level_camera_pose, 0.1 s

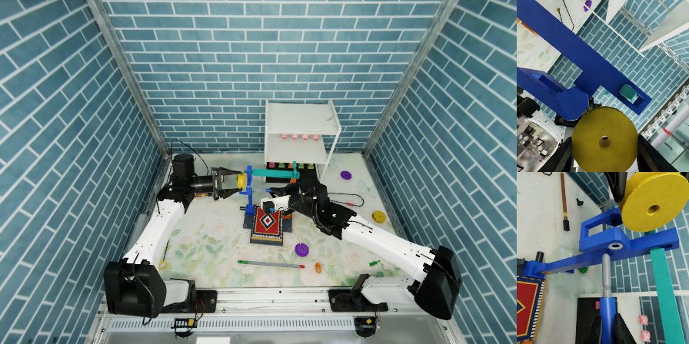R 54 629 424, -67 38 64, 2 -85 53, 13. L -66 582 433, 95 18 25, -3 -75 66, 55. Camera 892, 0 78 63, 100 0 0
R514657356433538564502415553013 L484645358595518525497425566055

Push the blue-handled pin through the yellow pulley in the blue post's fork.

R512656359434535567505414550000 L484645358595518525497425566015
